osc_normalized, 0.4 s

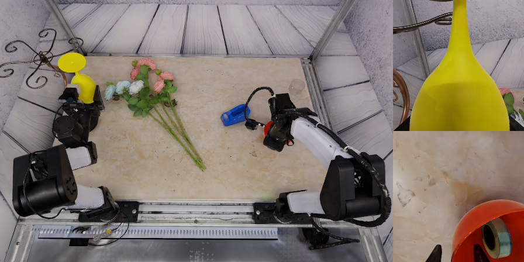R 253 -286 64, 17 -8 -98, 87 -45 19, 34. L 371 385 224, 99 5 14, 7 -99 -13, 76. Camera -110 -1 846, 46 0 -89, 1 -100 0

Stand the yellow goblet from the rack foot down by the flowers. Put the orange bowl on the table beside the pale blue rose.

[0.003, 0.001, 0.004, 0.000, -0.005, -0.001, 1.00, -0.043, 0.072, 0.001, 0.003, -0.009, 0.058, 0.26]
